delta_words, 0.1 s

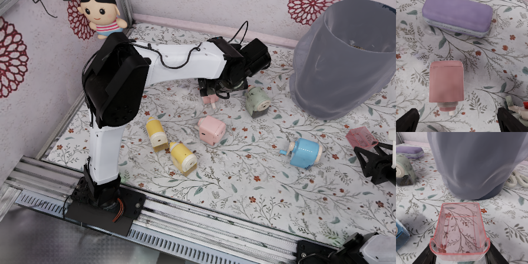R 445 611 321, -27 36 90, 96 2 28, 54. L 52 579 537, -11 77 63, 98 -2 19, 85. Camera 695, -2 85 53, 100 2 0

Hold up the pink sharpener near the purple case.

R right 0 tipaway 0 close 21 L left 13 up 8 near 1 tipaway 1 ccw 3 tipleft 2 open 1
